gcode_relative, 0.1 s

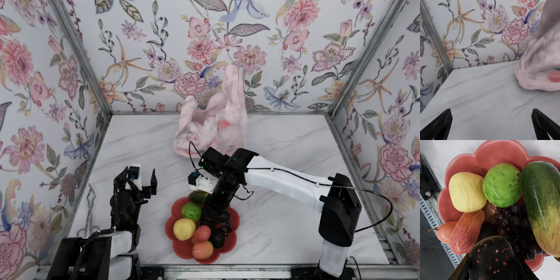R 179 50 132, -17 31 -93, 84 -45 -30, 48. L 317 308 141, 100 0 -7, -1 -99 -15, 91. Camera -135 59 868, 64 0 -77, 0 -100 0

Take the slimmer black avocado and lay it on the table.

T1 G91 G1 X2.4 Y-3.0 Z2.2 A3.5 B-1.8 C0.3 S40.7
T2 G91 G1 X-4.6 Y-9.0 Z1.3 A-0.5 B0.2 C-4.1 S90.2
